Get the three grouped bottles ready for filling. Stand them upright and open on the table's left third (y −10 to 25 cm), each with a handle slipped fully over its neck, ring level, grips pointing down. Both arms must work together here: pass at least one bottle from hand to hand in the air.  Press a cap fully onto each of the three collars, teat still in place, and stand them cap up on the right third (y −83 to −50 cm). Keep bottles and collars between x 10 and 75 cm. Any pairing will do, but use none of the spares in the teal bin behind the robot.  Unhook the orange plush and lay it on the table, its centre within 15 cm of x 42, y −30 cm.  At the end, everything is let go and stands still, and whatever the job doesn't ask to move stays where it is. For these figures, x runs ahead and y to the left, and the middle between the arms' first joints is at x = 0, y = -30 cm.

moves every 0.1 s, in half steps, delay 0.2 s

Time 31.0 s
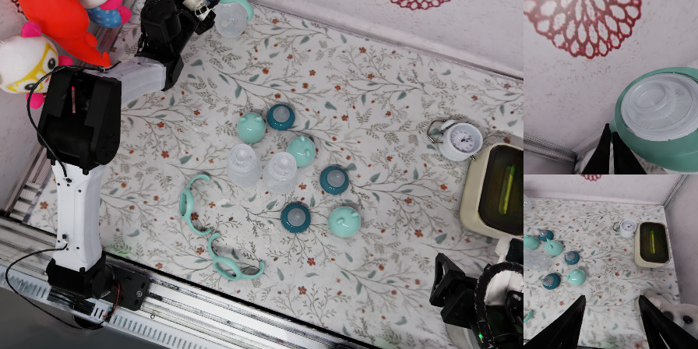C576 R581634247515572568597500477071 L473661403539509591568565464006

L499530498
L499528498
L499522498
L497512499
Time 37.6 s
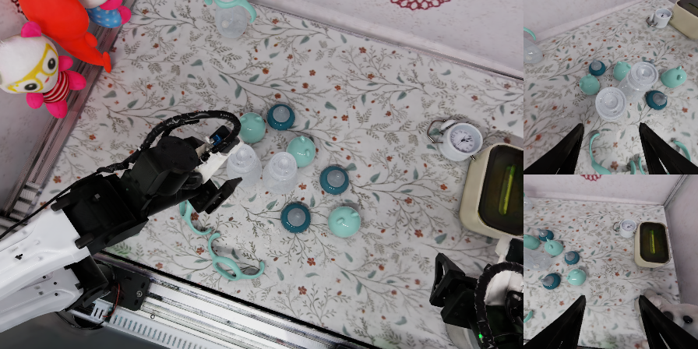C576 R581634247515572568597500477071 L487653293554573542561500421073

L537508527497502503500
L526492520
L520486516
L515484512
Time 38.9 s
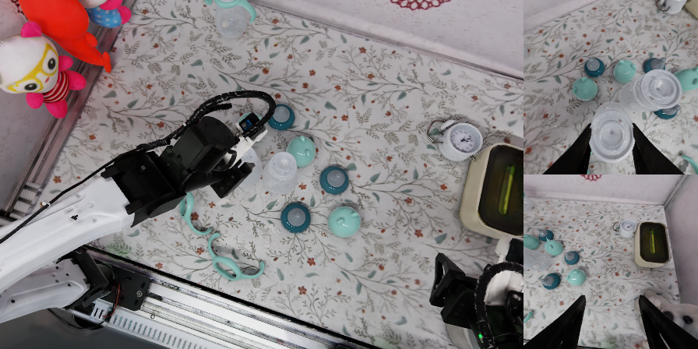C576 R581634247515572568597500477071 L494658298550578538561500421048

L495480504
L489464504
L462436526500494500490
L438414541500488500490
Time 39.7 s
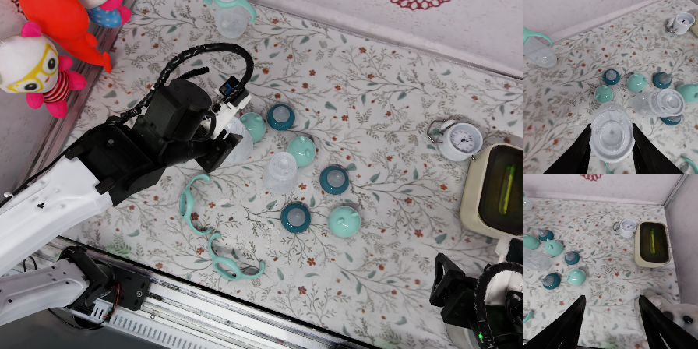C576 R581634247515572568597500477071 L486644311548575545568500427048

L464522633487478507490
L476528638489478504490
L490524641492476503490
L498520645496474501490
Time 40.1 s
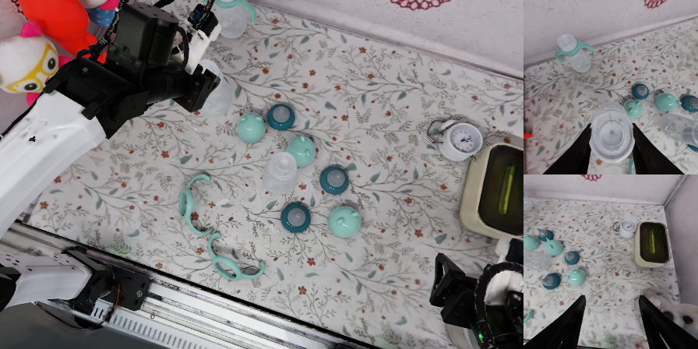C576 R581634247515572568597500477071 L477641336539576552579500439048

L501524629496474501490
L500530614494474500490
L494544580492476501490
L492556556492480501490
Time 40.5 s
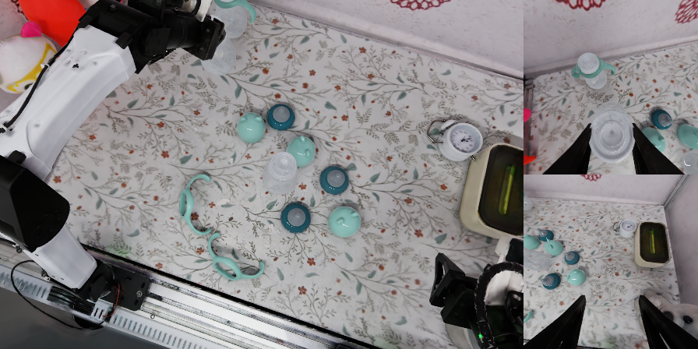C576 R581634247515572568597500477071 L479643361534576556585500448048

L487560524491486503490
L489554512494490502490
L493538509497492499490
L492534507499492498490
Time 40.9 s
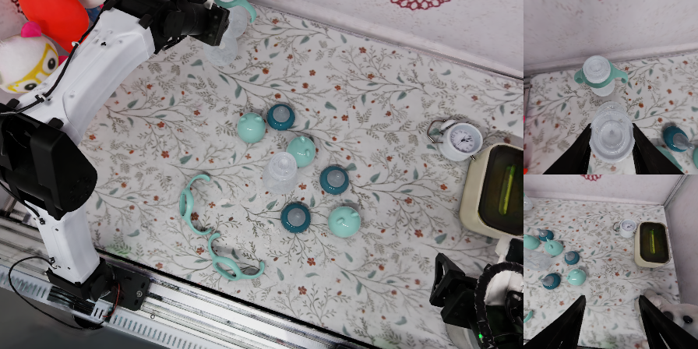C576 R581634247515572568597500477071 L479651370529578556589500454048

L491538503497492499490
L489544500496494499490
L489536500496494501490
L491530499496494501490
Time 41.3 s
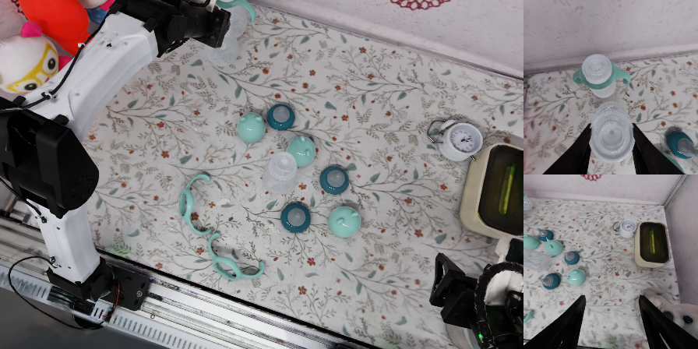C576 R581634247515572568597500477071 L480654371529577557589500455048

L491524499496494501490
L491524499496494499490
L490526497494496500490
L490526495494496500490
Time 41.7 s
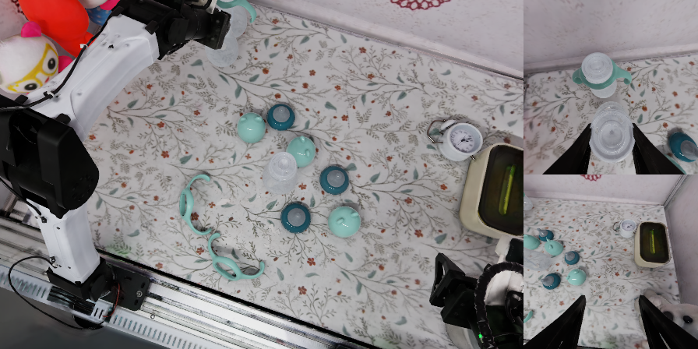C576 R581634247515572568597500477071 L480655371529576558589500455048

L490524495494496502490
L494518496
L497508499
hold
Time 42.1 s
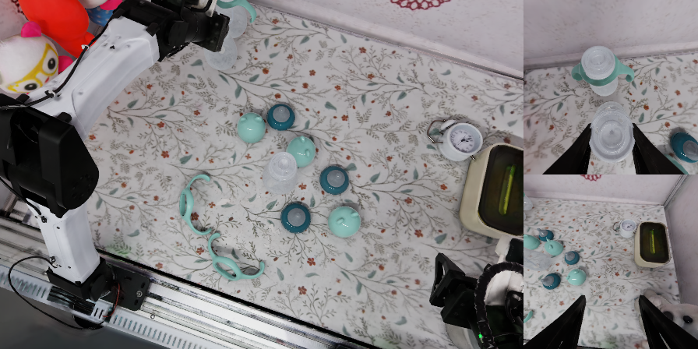C576 R581634247515572568597500477071 L479657371528578557590500456048

hold
hold
L500498500500500500523
L500498500500500500523
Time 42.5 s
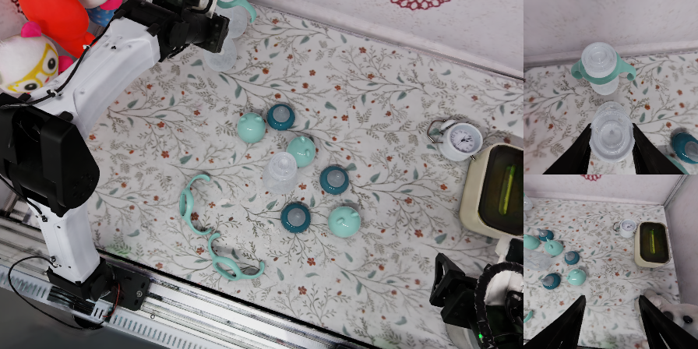C576 R581634247515572568597500477071 L478658371527578556590500457048

L500498500500500500521
hold
hold
hold
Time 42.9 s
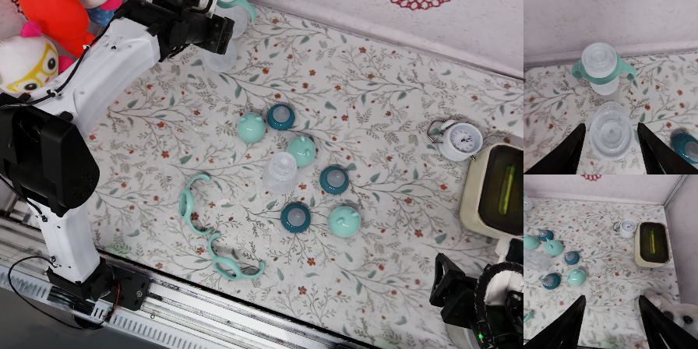C576 R581634247515572568597500477071 L478658371527578556590500457069

hold
L496482489
L491466480
L484440459500502500500
L476414436499504503500
L480416399498524513500
L487430373498544524500
L498478344492568539500
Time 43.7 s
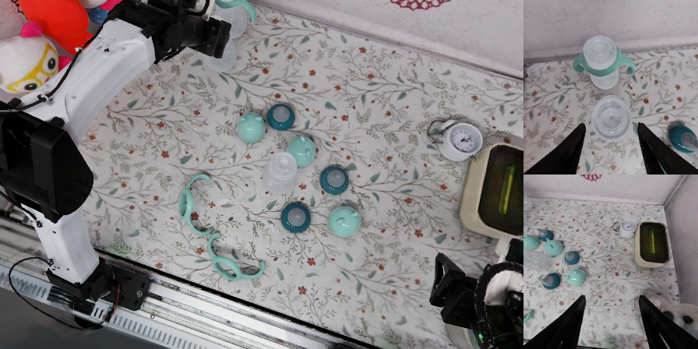C576 R581634247515572568597500477071 L476655366526579555590500457069

L508514330487584549500
L515536319486596550461
L512536318485602548461
L507528320489606542478
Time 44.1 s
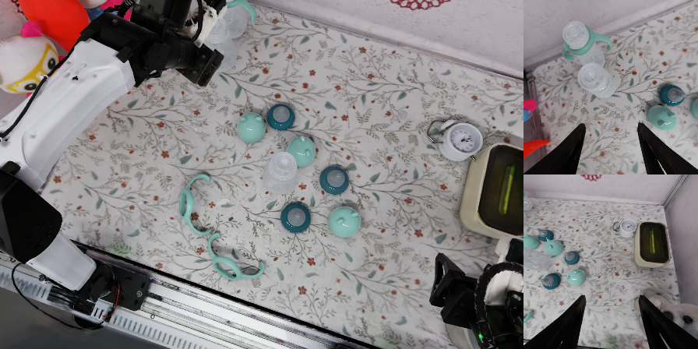C576 R581634247515572568597500477071 L475651346526585546574513434061

L505520327490608537500
L506520329490610533500
L504522331490612531500
L501526332487612530500
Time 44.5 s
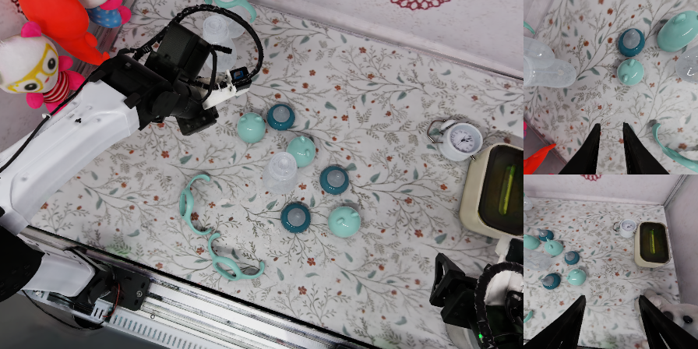C576 R581634247515572568597500477071 L477658321524593527530520407031

L498524336486612526500
L497522340483612525500
L494522343483612523500
L491522348480610522500
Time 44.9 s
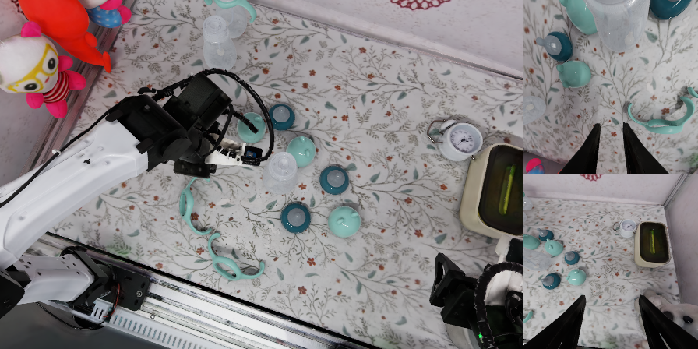C576 R581634247515572568597500477071 L479663298519598511475516404031

L488522352478608521500
L485516366477598519500
L482514375477590519500
L476514396479576518500
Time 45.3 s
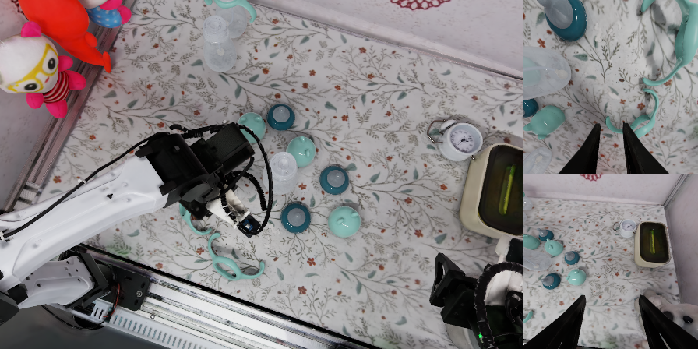C576 R581634247515572568597500477071 L481668277511599498429506430031

L474514407479564518500
L470514428481548517500
L471510440480536515500
L471504453484524514500
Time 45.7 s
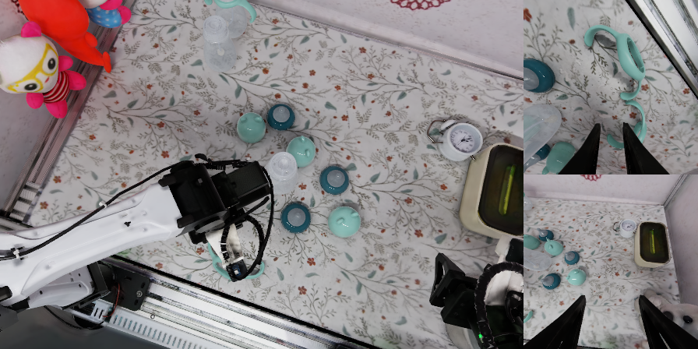C576 R581634247515572568597500477071 L483670265504600492408500461031

L470502464485516512500
L472500468485510512500
L470498470487508511500
L470498470487506511500
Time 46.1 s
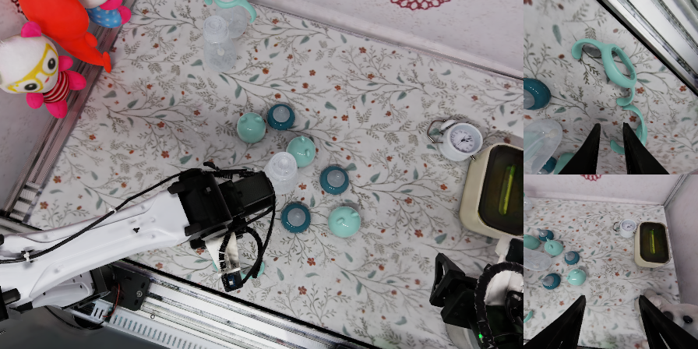C576 R581634247515572568597500477071 L483671262501599490404498471031

L470498470487504511500
L474498473489504510500
L481498481492502507500
L488498489495502504500
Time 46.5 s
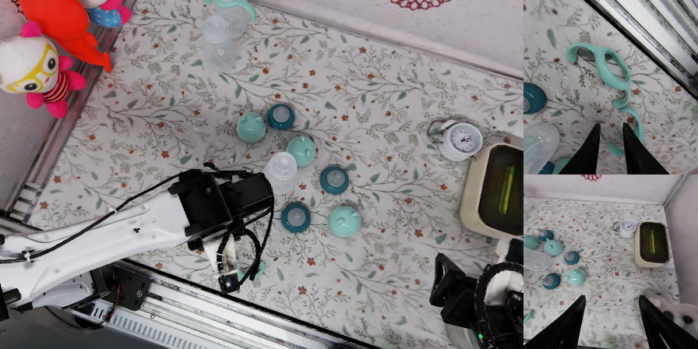C576 R581634247515572568597500477071 L481671260498599487404495472031

L494498496
hold
hold
L503498503
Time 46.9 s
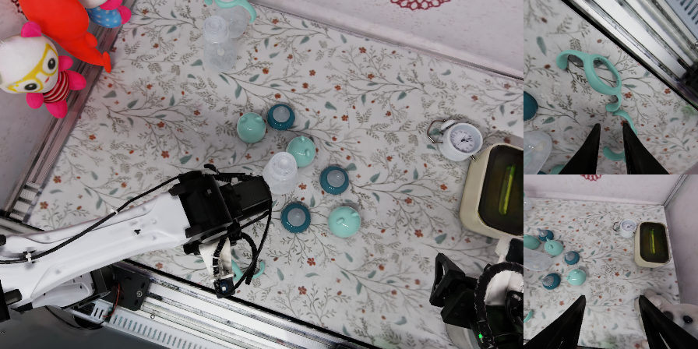C576 R581634247515572568597500477071 L479671258495599484404491474031

hold
L503498503
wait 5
L495512498498502507500
L488526491496504512500
L480548486491506522500
L472568480486508532500
L469572479485508535500
L472564480488506532500
L478548485492506524500
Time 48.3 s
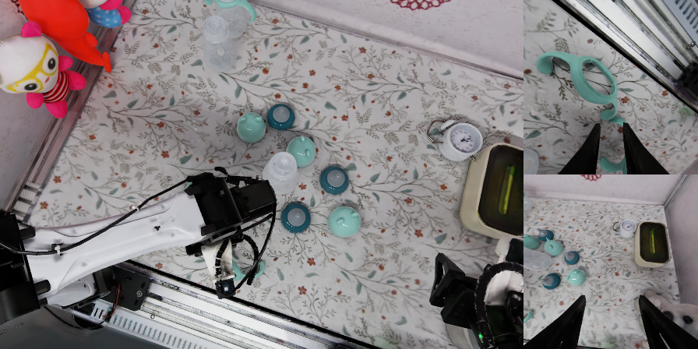C576 R581634247515572568597500477071 L477677256486597480405481477031

L483538487492504520500
L487528492495504515500
L488520496497502510500
L492512496498502507500
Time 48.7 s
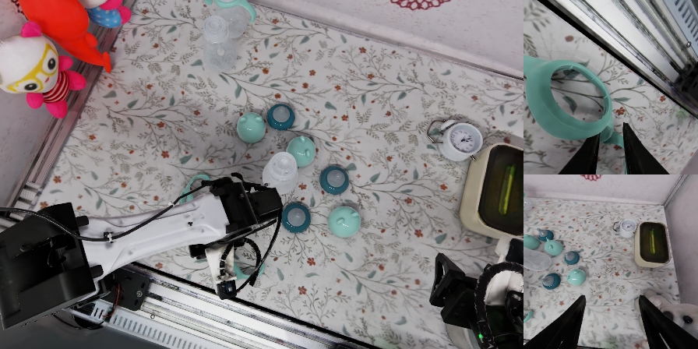C576 R581634247515572568597500477071 L474684254475594476407470480031

L492510496498502505500
L492510496498502505500
L492510496498502505500
L492510496498502505469
L493508498498502505469
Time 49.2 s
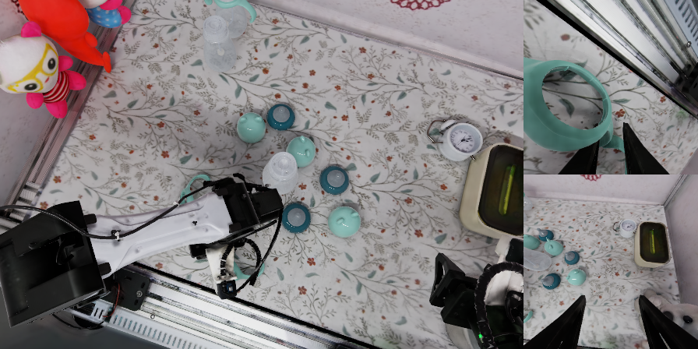C576 R581634247515572568597500477071 L474685254474593475407469480031

L496504499499500503488
L497504499501500502494
L497504499501500502494
L498504501501500502494
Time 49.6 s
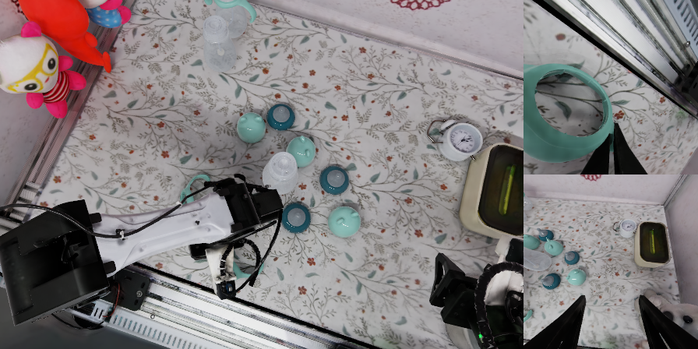C576 R581634247515572568597500477071 L474685253472593475407467481007

L498482501
L498462501
L506432511510486486494
L517404524523472469495
L531388540537452447495
L535390551543436434495
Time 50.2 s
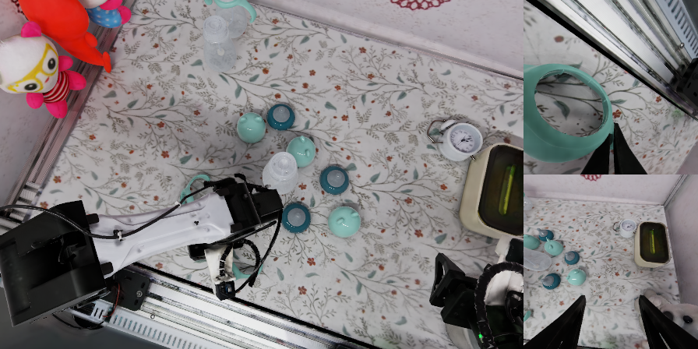C576 R581634247515572568597500477071 L474683253474593475407469480006

L538406565539422431495
L547416575538414427495
L558416588532408423495
L563410596529406420495
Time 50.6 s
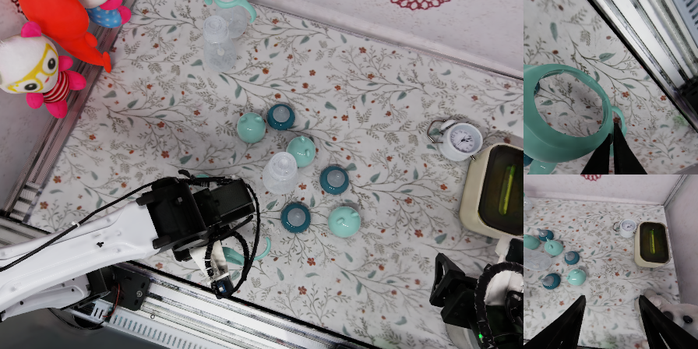C576 R581634247515572568597500477071 L477668259507599491412502452006

L568402610522402416495
L569398620517400416495
L566396629510398414495
L565394636507398411495
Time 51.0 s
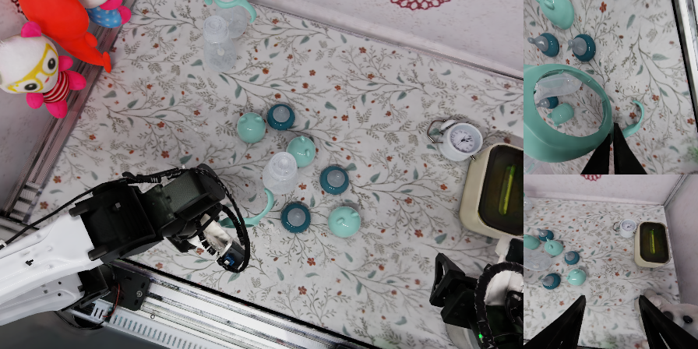C576 R581634247515572568597500477071 L481659270536592512446531422006

L560394646504398408495
L556392654500400404495
L550396662497402401495
L545400664495404400495
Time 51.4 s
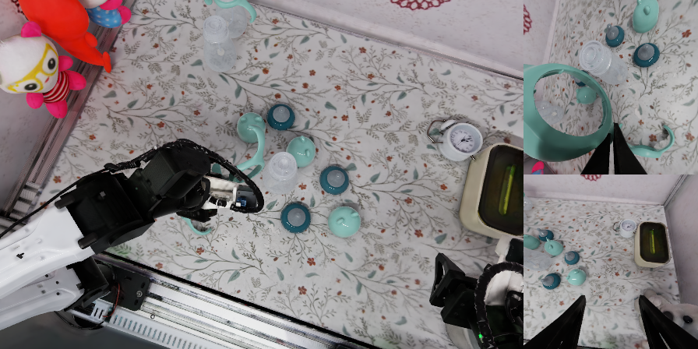C576 R581634247515572568597500477071 L487652288552579534500540408006

L535406666493408396495
L529404668495410394495
L520404671497412389495
L513402671498416386495
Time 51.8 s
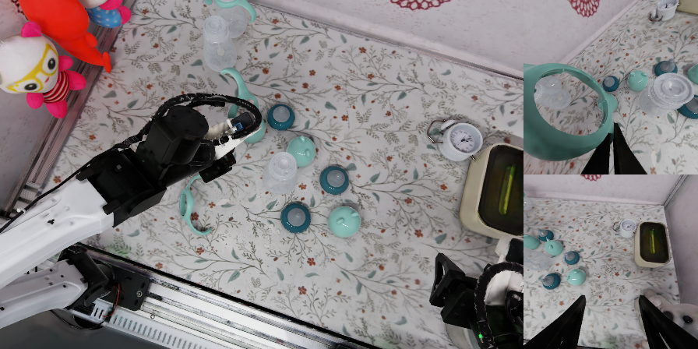C576 R581634247515572568597500477071 L491650309556564553552522418006

L506396669502420379495
L500386670507422375495
L493376661513430373495
L488372653517436373495
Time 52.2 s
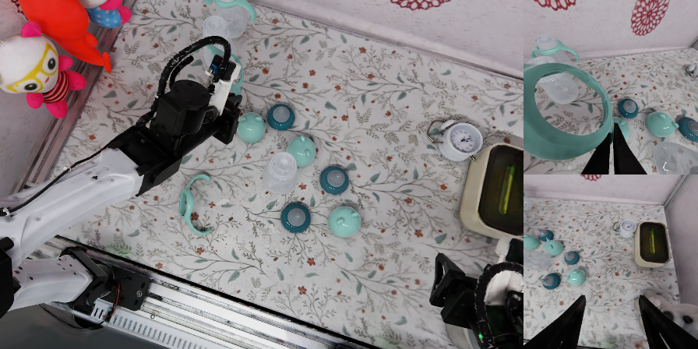C576 R581634247515572568597500477071 L491655331551552568584486447006

L488382636522448386495
L491396620524456400495
L501420599527470425495
L506436585527480444495
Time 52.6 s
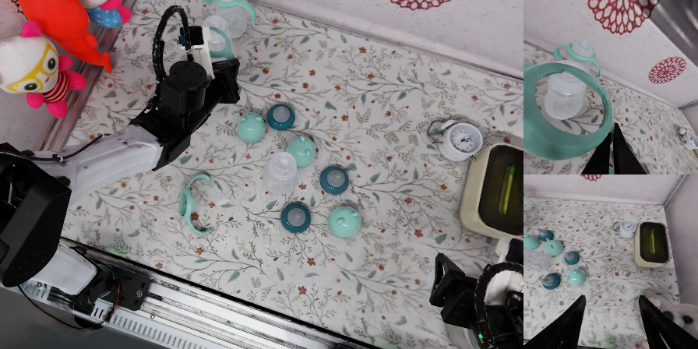C576 R581634247515572568597500477071 L489655350546534582581447477006

L509436567529486460495
L503438552525490470495
L497440535522492478495
L493440528519492481495
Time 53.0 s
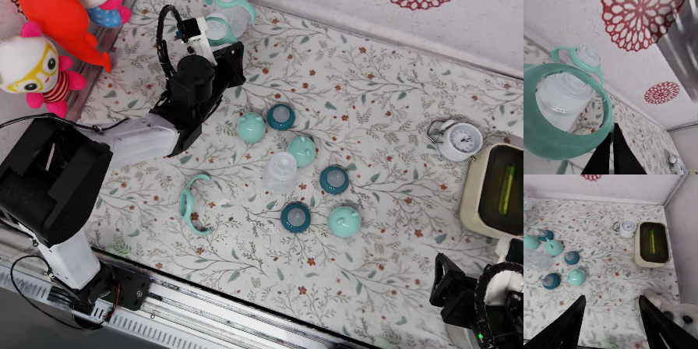C576 R581634247515572568597500477071 L492657360544523587572433481006

L492440524516492484495
L491442522516492484495
L491440522516492486495
L491440522516492486495
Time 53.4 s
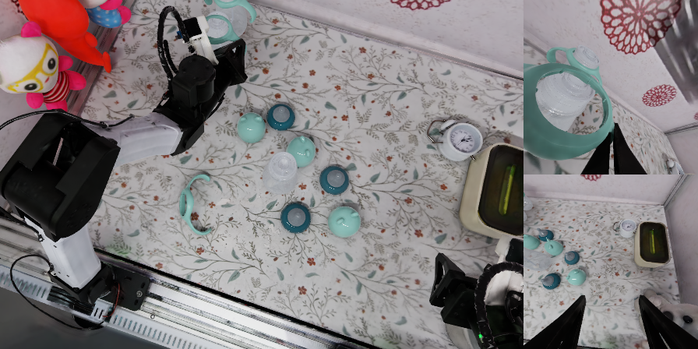C576 R581634247515572568597500477071 L492657361545520587570431480006

L492442520516494486495
L495450515513496489495
L498464507510498492495
L501478502505500496495
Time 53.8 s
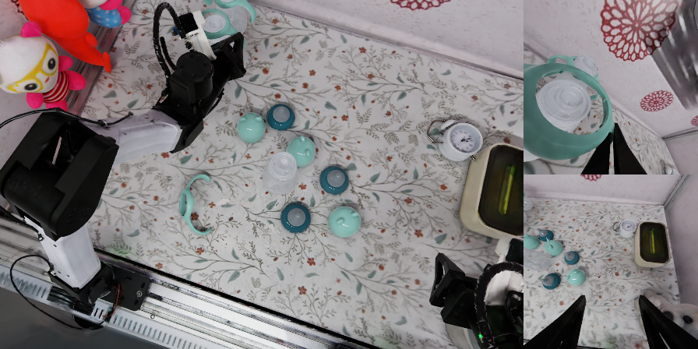C576 R581634247515572568597500477071 L491654364543516589568429480006

L502486499
L502490499
L502490499
L501492497
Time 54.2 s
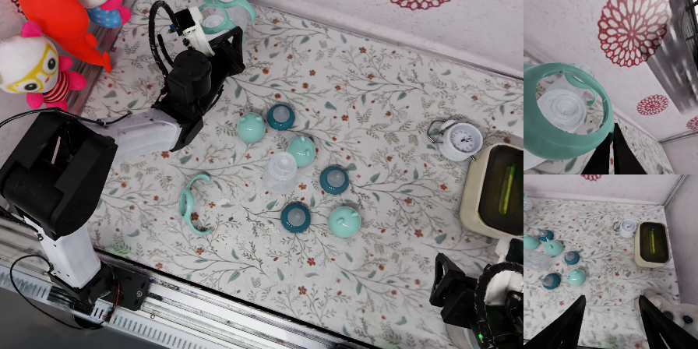C576 R581634247515572568597500477071 L491651364542512590566428479006

L501494497
L501494497
L501494497
L501494497
L501494497
L501496497
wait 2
L500506500
L500506500
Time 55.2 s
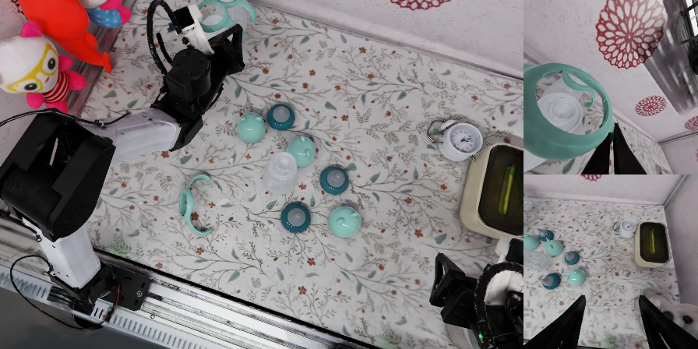C576 R581634247515572568597500477071 L491650364542511590566428478006

L502518506501500502495
L505528513501500504495
L506542517
L507556519502500506495
L503574514500500506495
L499578509500500506495
L498570507
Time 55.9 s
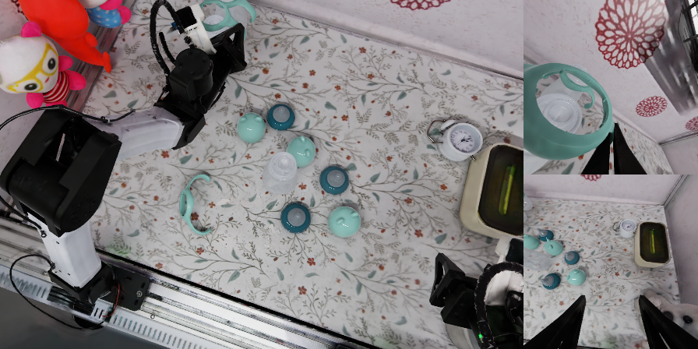C576 R581634247515572568597500477071 L492652366542511590566428477006

L498564505
L496558506
L495554504
L494542502
